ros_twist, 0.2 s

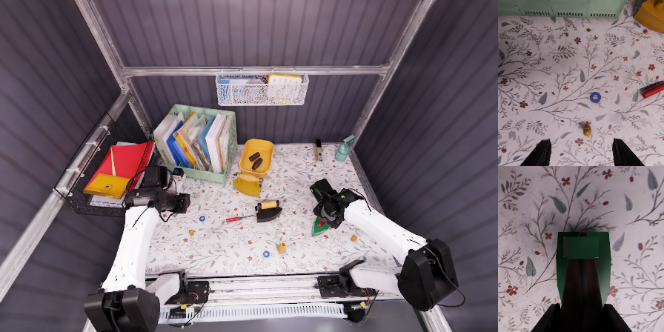R 234 -271 105, 28 -24 -93, -72 -69 -3, 33. L 268 302 203, 46 -10 -88, -22 -98 0, 51. Camera -118 57 883, 63 -2 -78, -4 -100 0

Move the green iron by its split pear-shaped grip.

right_twist: {linear: {x: 0.005, y: 0.000, z: 0.007}, angular: {x: 0.00, y: -0.02, z: -0.03}}
right_gripper: {position: 0.026}
left_twist: {linear: {x: 0.000, y: 0.000, z: 0.000}, angular: {x: 0.00, y: 0.00, z: 0.00}}
left_gripper: {position: 0.051}
